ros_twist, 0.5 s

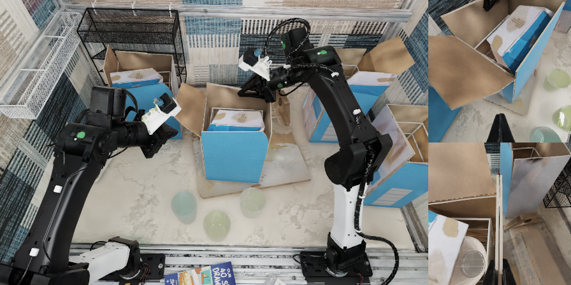R 412 -38 313, 9 85 -52, 99 -11 0, 6. L 263 154 320, 46 -66 -60, -86 -51 -10, 0. Camera -138 40 861, 56 1 -83, -1 -100 -2

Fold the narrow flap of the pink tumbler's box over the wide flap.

right_twist: {linear: {x: 0.000, y: 0.000, z: 0.000}, angular: {x: 0.00, y: 0.00, z: 0.00}}
right_gripper: {position: 0.000}
left_twist: {linear: {x: 0.101, y: 0.037, z: -0.022}, angular: {x: -0.21, y: 0.00, z: 0.00}}
left_gripper: {position: 0.000}
